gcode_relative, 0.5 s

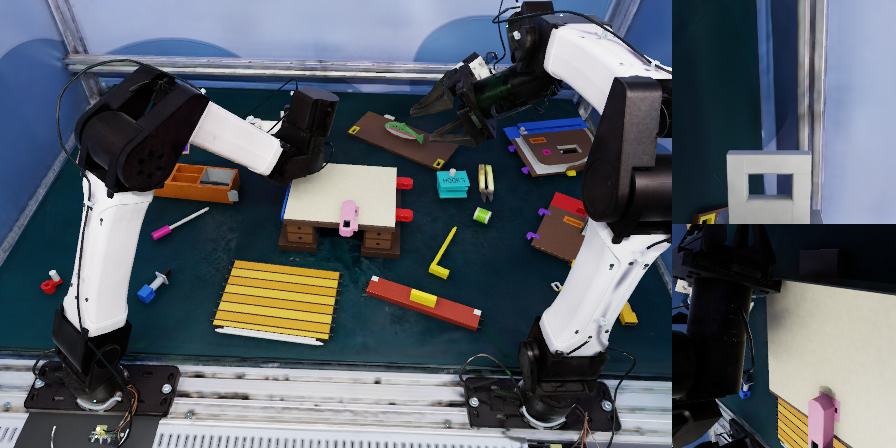R 353 -153 216, 18 78 -60, -5 -60 -80, 53. L 494 63 114, 94 13 -30, 31 -3 95, 34. Camera -296 -34 686, 67 3 -74, 4 -100 0

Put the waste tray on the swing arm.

T1 G91 G1 X7.0 Y7.8 Z0.5 A3.5 B0.0 C2.0 S54.0
T2 G91 G1 X-34.7 Y-39.0 Z16.0 A-6.1 B-6.3 C-2.8 S0.0
